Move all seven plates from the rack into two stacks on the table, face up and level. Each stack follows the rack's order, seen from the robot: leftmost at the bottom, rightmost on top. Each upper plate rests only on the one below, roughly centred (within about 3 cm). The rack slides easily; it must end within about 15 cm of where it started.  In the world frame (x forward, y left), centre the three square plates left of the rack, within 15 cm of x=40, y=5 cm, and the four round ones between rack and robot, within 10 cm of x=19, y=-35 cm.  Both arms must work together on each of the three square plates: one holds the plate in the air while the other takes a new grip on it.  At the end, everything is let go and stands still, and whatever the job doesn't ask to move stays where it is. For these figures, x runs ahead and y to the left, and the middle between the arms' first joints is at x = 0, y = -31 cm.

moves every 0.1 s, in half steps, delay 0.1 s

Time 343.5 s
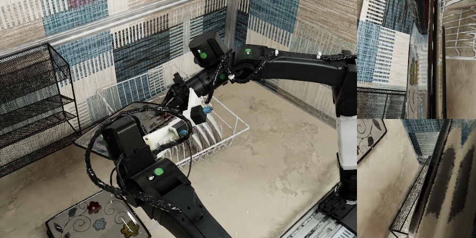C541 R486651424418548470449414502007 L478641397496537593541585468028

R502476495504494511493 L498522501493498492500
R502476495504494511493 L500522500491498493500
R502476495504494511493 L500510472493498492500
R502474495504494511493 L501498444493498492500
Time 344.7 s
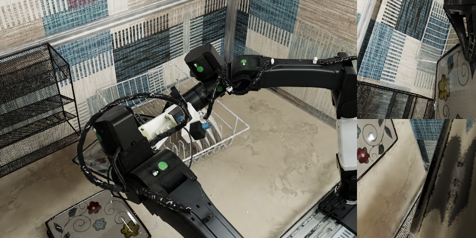C541 R485656413420551467449414492007 L479629392499534594556579473029

R442514468509514518493 L508534504478486453500
R431530470511520517493 L507530508478484451500
R437528485509520514493 L504534505478484457500
R439540478509518514493 L503534503475484456500
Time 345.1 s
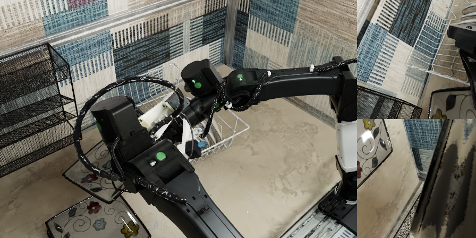C541 R481660406418549470453413488007 L480627395501534594565571474029

R438544476509518514493 L503534503477484453500
R433544473511520519493 L503530508476484451500
R440528481508518521493 L503538503476484458500
R442532487508518521493 L504536505476484458500
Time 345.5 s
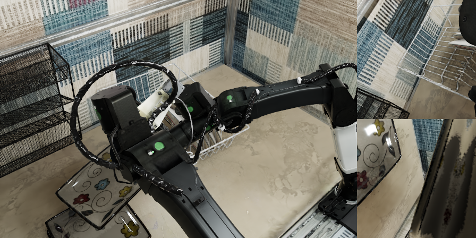C541 R476671398418551474452414483007 L480624398503535594577559475029

R442536493510518522493 L504536505475484456500
R436542494511520526493 L503530508477484453500
R444530497511518524493 L501536504477484460500
R449538500511518524493 L503536503476484458500
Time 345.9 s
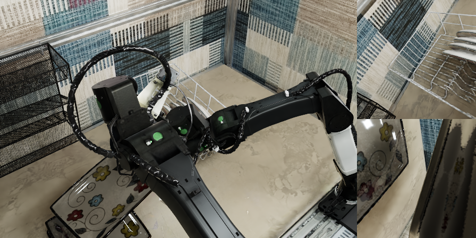C541 R471682395417550478454414479007 L481622400505535593585548477029

R451542501509518524493 L505534507475484456500
R448546502510518528493 L503528509477484453500
R451524507508518527493 L501536504476486462500
R456530508507518525493 L500536506473484456500
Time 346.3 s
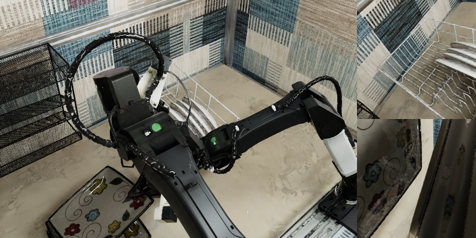C541 R468694392415550481455414475007 L482620403507536593591535479029

R458532507505518526493 L504532511474484452500
R458520509504516528493 L504530511475484454500
R461530510503516526493 L505530513475482449500
R467534510502516523493 L503530514474480446500
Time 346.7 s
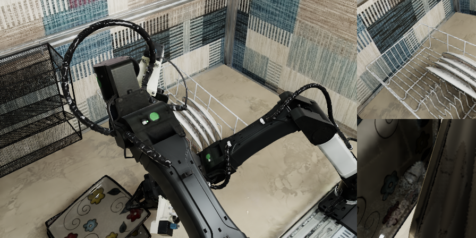C541 R467703392414548484457414472007 L483617406510536593596520482029

R468516512502516523493 L502532510475484454500
R475522513501516519493 L502532510474482452500
R481530513501514515493 L502534510472484453500
R484536514500514511493 L504532511475484454500
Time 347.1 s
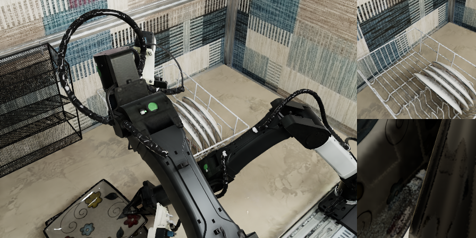C541 R464707391411543484462412472007 L484614409512535593599502486029

R486532514499514509493 L500538506474486465500
R488534515500514506493 L501544504475488467500
R491540516499514504493 L499540503476488470500
R493544515501514502493 L499540504476488470500
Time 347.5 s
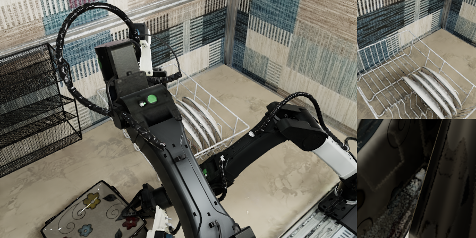C541 R463708391410540484465411472007 L485612411514535593599490489029

R494546517501514502493 L499540504475490473500
R495550517500514500493 L499540504475490473500
R497554516499514498493 L499540503475490473500
R497556516501514497493 L501542502476490475500
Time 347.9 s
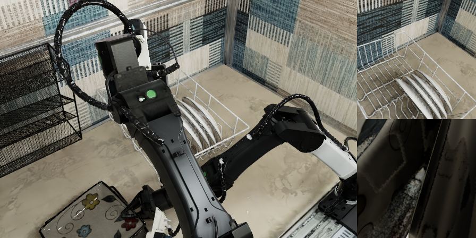C541 R463709391409538484467410472007 L485611413515535593598482491029

R500552517501514496493 L500544500477492478500
R500552517501514496493 L499546496477492483500
R502550516500514494493 L497548497478494487500
R502550516500514494493 L497548497477494489500
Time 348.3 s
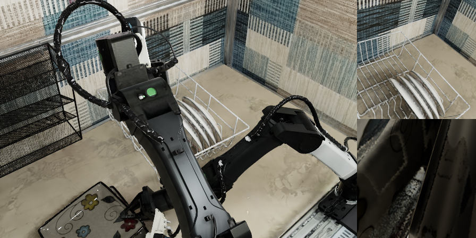C541 R462710391408537484468409472007 L485610413515534593597478492029

R502548516502514493493 L497548497477494489500
R502548516502514493493 L496544495479494490500
R502546516502514493493 L497534492485496493500
R505542515501512491494 L499522492490498495500
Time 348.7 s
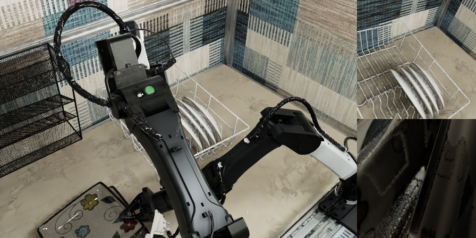C541 R462711391408535485469409473007 L485614414515540591596474495029

R507538512500508489494 L501514496493500498500
R507534512500506489493 L499508498
R508530510500504489494
R507528508500502489494
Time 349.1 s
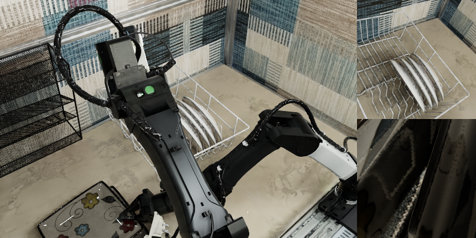C541 R461712392407535489469409474007 L485617413515544589596472498029

R508526504500500489494
R508524504501500491494 L500494500
R509524501501500491494 L500496500
R509524501501500491494 L500496500
R508524499501500491494 L501496502
R507522502501500491494 L503496501
R507520502501500491494 L503496501
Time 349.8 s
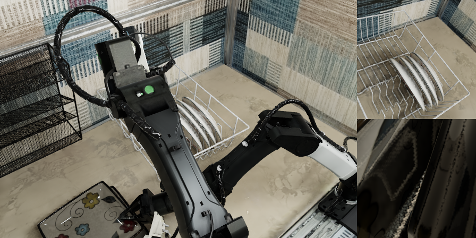C541 R462713392407535489468409475007 L485617413515544589596472497029

R506520500502500493494
R506518500502498493494
R506518500502500493494 L500496500
R506518500502500493494
R506516498502498493493
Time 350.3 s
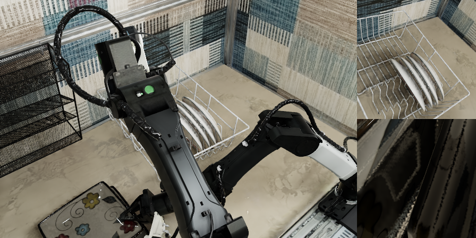C541 R462713392408536489467409475007 L485617413515544589596472497029

R504512501
R504512501
R504512499
R504512499
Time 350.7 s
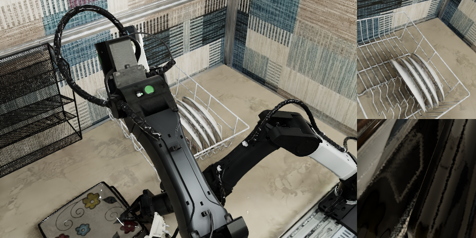C541 R462714392408537489467409474007 L485616413515543589596473497029

R504510499
R502508499
R502508499
R502508499
R502508499
R502506499
R502506499
R502506499
R502506499
R502506499
R502506499
R502506499
R502506499500500500515
R503504501500500500515
R498498501501500502513
R496492501
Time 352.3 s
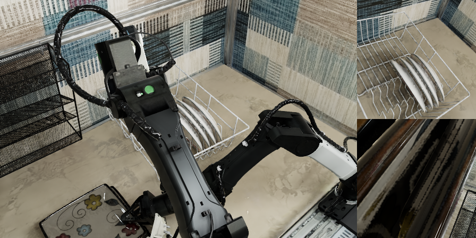C541 R463715392409540489464410474020 L485616413515543589596473497029

R496492499
R496492501
R507492502508502497500
R518492504514502486500
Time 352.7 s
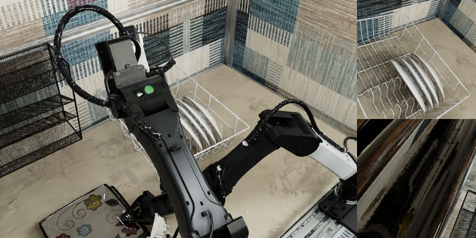C541 R463715392409540489463411474021 L485616413515543589596473497029

R548490508517502483500
R572486512519500482500
R588476513514500493500 L505512507501498496500
R590470514509500501500 L507522514501496491500
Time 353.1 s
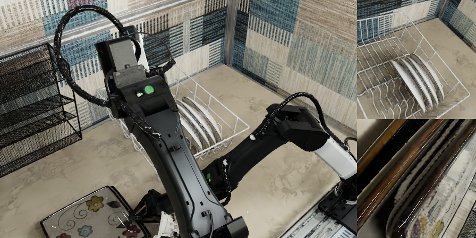C541 R472714393414550491455417469021 L485616413515543589596473497029

R588468515505502507500 L511534519500496487500
R539428507500502523500 L505528519498494490500
R500500500500500500500 L500500500500500500500
R500500500 L500500500500500500500
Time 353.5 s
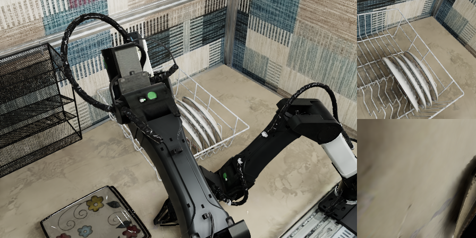C541 R487725396423564494442426465021 L488620415518542589595469496029

R482496496
R486496497498500507500 L501508502
R486494497498500507500 L500510500
R486494497499500509500 L498510501
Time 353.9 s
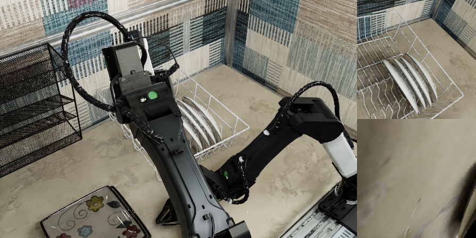C541 R486725396424565494441427465021 L488619414518541589595470495029

R492466496495500517500 L498510501
R499436498493502526500 L500510500
R508410499491502533500 L501508502
R511382500491502539500 L501508502
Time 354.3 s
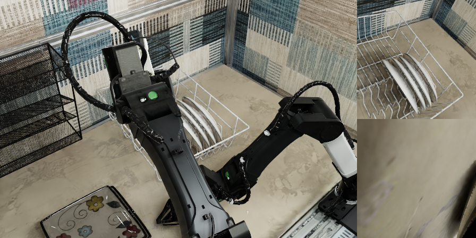C541 R489725396423564494441427465021 L488619414518542589595469495029

R511360500487504547500 L498506501
R507336502485508557500 L498506501
R484336497485508557500 L498504501
R461340491485506557500
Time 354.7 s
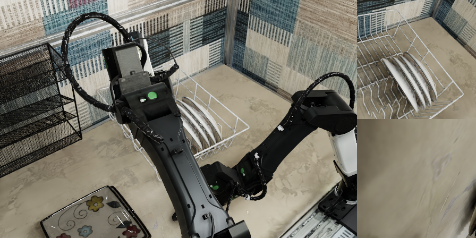C541 R499722398424564495441427467021 L488620414518542589595469495029

R447354489486504554500
R457360492487504552500
R485352501485510552500
R485354501485510552500
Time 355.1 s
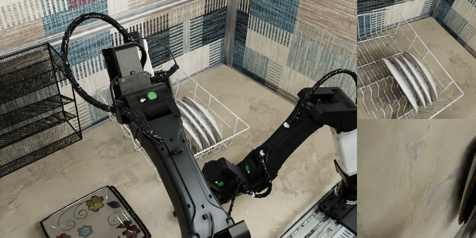C541 R500719399422562495442425468021 L488620414518542589595469495029

R476356498485508552500
R457362492487506552500
R483362500485508552500
R512354509481514554500
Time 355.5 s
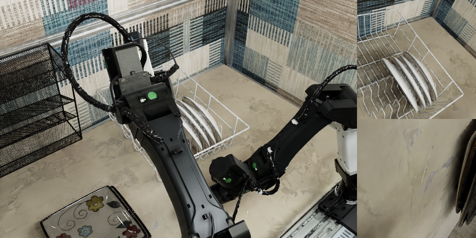C541 R503717399420560496444423471021 L488620414518542589595469495029

R504354505483512553500
R476352498483510553500
R455362493485506552500
R484370504482512551500 L505514509499498496500
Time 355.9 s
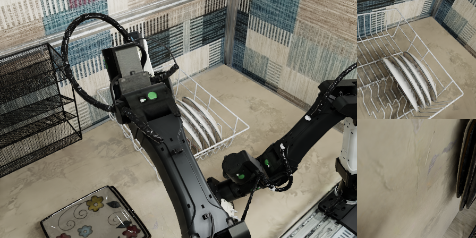C541 R509713401419558498444421474021 L488620414518542589595469495029

R512362515479516552500 L509528518498496490500
R535354521477522553500 L511542526499494485500
R509354514479518554500 L505526519501494491500
R485362505481514552500 L500500511508494497500
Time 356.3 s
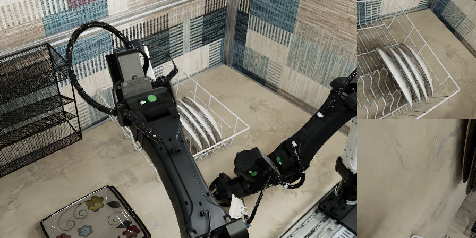C541 R518709404417555502445418481021 L490628417521546586592461498029

R494376513480518550500 L500494513510492498500
R522382524475524549500 L507510519509492495500
R540374534472528551500 L511528524505492490500
R515370522474524552500 L503516520506492493500
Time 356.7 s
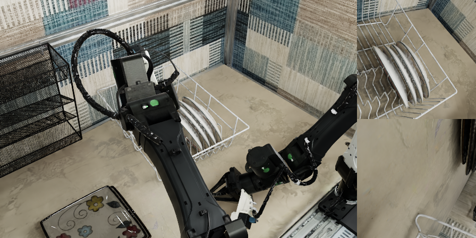C541 R523708407416554506446417487021 L491630419521545587591459499029

R514376527472526551500 L502514523508490493500
R525390533471532549500 L505516526509488490500
R536400536472532544500 L508522527507490491500
R538396541470534547500 L507526530507488489500
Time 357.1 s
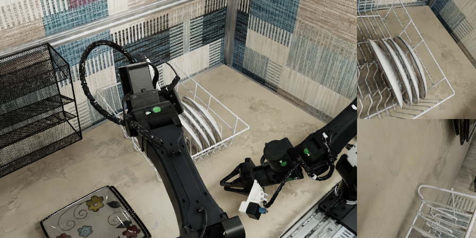C541 R533703413414549514451413501021 L494638422522545587588452503029

R540396545468538548500 L505526532509488488500
R535406543470534545500 L505524530509488488500
R538408546470536545500 L505526530509488488500
R543410548467538544500 L503524533509488488500
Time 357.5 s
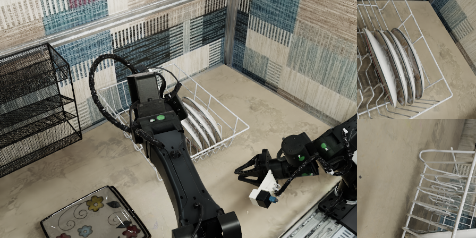C541 R542699419414545523458411516021 L496645426522544587583445506029

R541414547471536543500 L505524530509490490500
R543414554471536543500 L505528532507490489500
R545422560470536541500 L504536535506490487500
R545426560471536538500 L502538535506490487500
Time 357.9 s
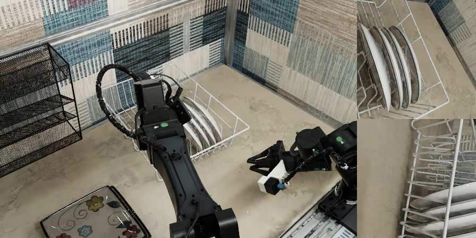C541 R551695426416543532467411530021 L498650429523542588579440508029

R547424564471536538500 L502544533504490488500
R545426565473534537500 L503540533505490490500
R546422568473534537500 L503538533507490489500
R541418566474528539500 L505538532507490489500
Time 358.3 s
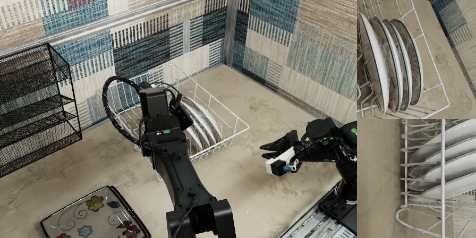C541 R562693438422544545477413544021 L500659433523542588575434511029

R536408564475524543500 L503542533505490490500
R529400562478520544500 L503540533505490490500
R509400535487510545500 L501526525505490492500
R502394533491504546500 L500526523505490492500
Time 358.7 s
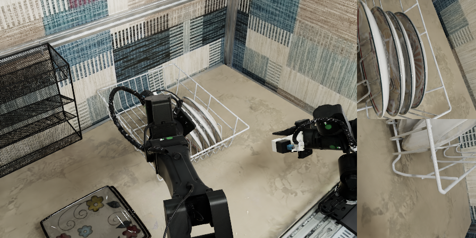C541 R573692451432549555489420559021 L502666437523541588570430514029

R502390540494504547500 L501528525505490492500
R513378564496512548500 L504540528505490490500
R496380542506502547500 L502536523504492492500
R488382538511494543500 L502534523504492494500
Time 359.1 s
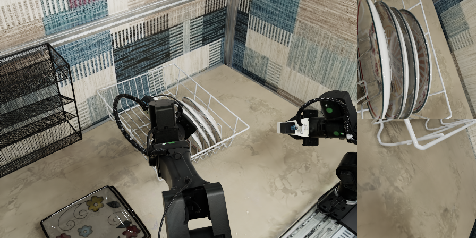C541 R580690459438553558504428569021 L503672439524541588565426517029

R491384546514494538500 L501528527506492493500
R505378566516502537500 L503532531506492493500
R496380555523498534500 L501532525504494494500
R488384543529492532500 L496526523503494497500
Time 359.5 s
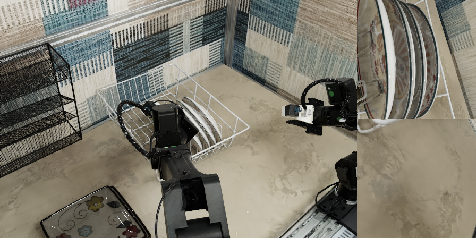C541 R585688467440556557514437576021 L504677443524540589562424518029

R487386541534492528500 L494518524506494500500
R491384546535494526500 L494514524507496502500
R492386548536496523500 L496514523505496502500
R490388542537496520500 L496508518505496502500
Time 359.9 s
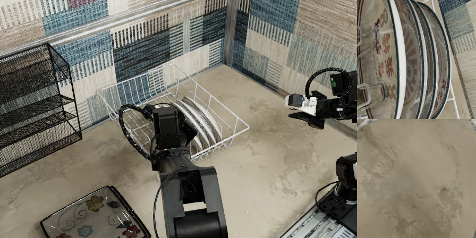C541 R586686471438556555519442579021 L504681445524540589561423518029

R488392538539494520500 L496504518505496502500
R490394538540496517500 L495498517507496502500
R490396538542496515500 L496498518507496502500
R490396538542496515500 L496496518507496502500
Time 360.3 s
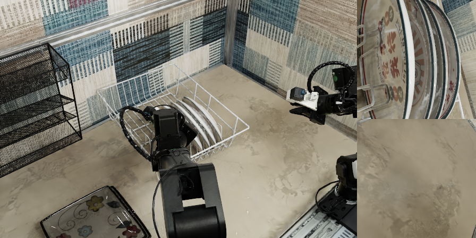C541 R587684473438556555521444580021 L504682446524540589561423519029

R493396539542498515500 L494496519507496502500
R491400535542498515500 L495494517507498502500
R488402530543496514500 L495490515508498504500
R487402528543494514500 L495486515508498504500
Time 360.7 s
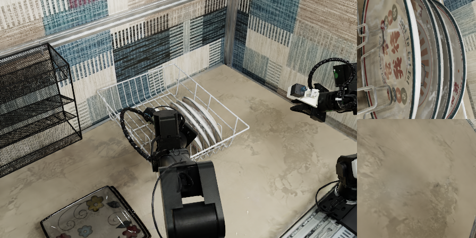C541 R588684474438556555523445581021 L504684447524541588560423519029

R487402528545494513500 L494484513508496504500
R487402528545494511500 L494484513508496504500
R486402526545494511500 L494486513508496504500
R486408526542496510500 L495488510508498504500
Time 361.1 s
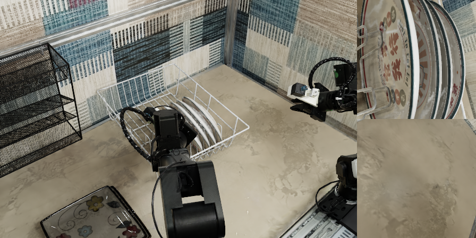C541 R588681475437554556523444580021 L504683448523539589561423518029

R490426525536496510500 L496492508
R493444522528498507500 L499496504
R494460519521498505500
R497470516517500505500
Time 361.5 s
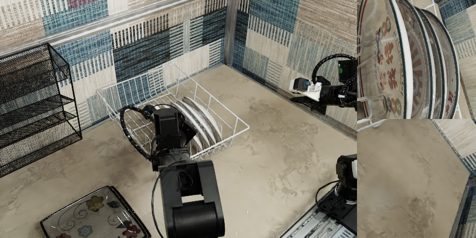C541 R587674476434545560523436573021 L503682449522537590561423517029

R498480511511502502500
R499488509507502502500
R499496504
R503502503
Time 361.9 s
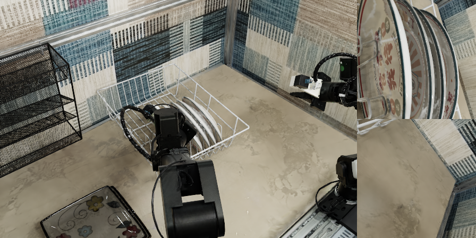C541 R586671478434541563524432569021 L503682449522537590561423517029

R503504501
R503506501
R502506499
R502506499
R502506499
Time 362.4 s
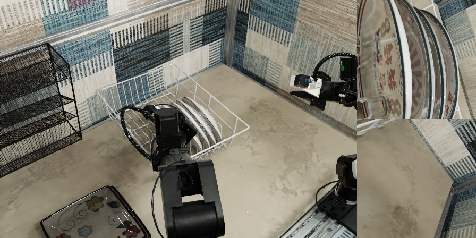C541 R586671478434540563524432569021 L503682449522537590561423517029

R502506499
R502506499
R502506499
R499506498
R499506498 L493504515499498498500
R499506498 L486506533501496497500
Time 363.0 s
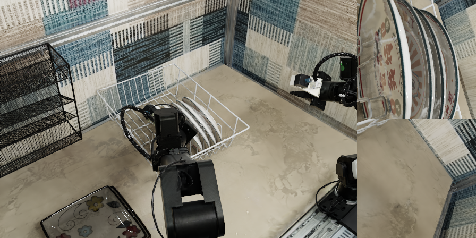C541 R587671478434540564525432569021 L503682449522537590562423517029

R502506499 L484516538
R499506498 L486524531
R499506498 L484526521
R499506498 L483522517
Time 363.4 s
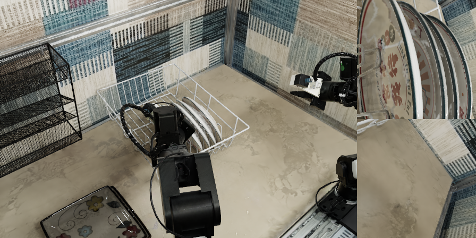C541 R587671478434540564525432569021 L502687455522538590561423518029

R502504499 L482516515
R499504498 L478512515506496498500
L483504519506496498500
L488504519
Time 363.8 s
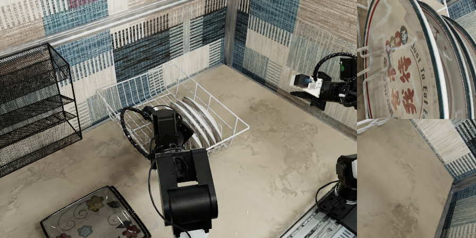C541 R587671478434541564525432569021 L502690457522537590561423517029

L490502514
L494500513
L498500511
L501498515
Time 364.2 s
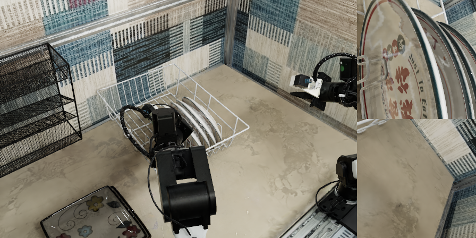C541 R587671478434541563525432569021 L501689460522536591562423516029

L503500514
L505502509
L503506503
L499510498494498496500
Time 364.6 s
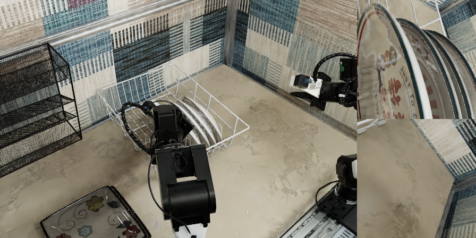C541 R587671478434541563525432569021 L502688462521535591562423515029

L497510497494498496500
L497510497494498496500
L499510496494498496500
L499510496497498497500
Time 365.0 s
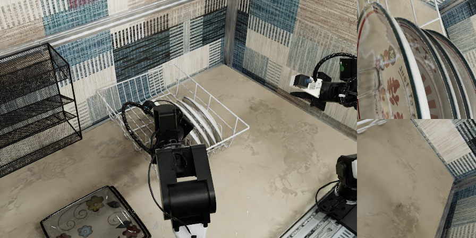C541 R587671478435541563525432569021 L502688461521535591562423515029

L497508499
L497506499
L499506498
hold
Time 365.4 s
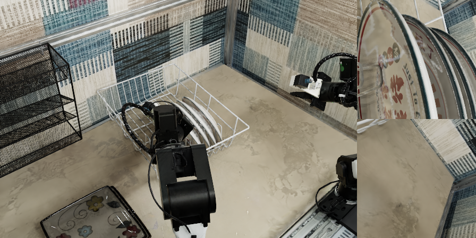C541 R587671478435541563525432569021 L502689461521536591561422517029

hold
hold
L511486502500500500472
L525470504500500500472
L515468507503498501489
